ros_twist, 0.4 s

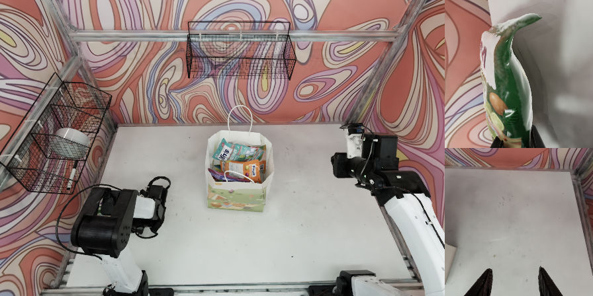R 327 -306 274, 76 -1 -65, -1 -100 1, 40. L 246 425 31, 13 87 -48, -11 -47 -88, 19. Camera -124 60 880, 64 -1 -77, -2 -100 0

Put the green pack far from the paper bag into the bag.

right_twist: {linear: {x: 0.000, y: 0.000, z: 0.000}, angular: {x: 0.00, y: 0.00, z: 0.00}}
right_gripper: {position: 0.040}
left_twist: {linear: {x: 0.001, y: -0.001, z: 0.000}, angular: {x: 0.00, y: 0.00, z: 0.00}}
left_gripper: {position: 0.014}
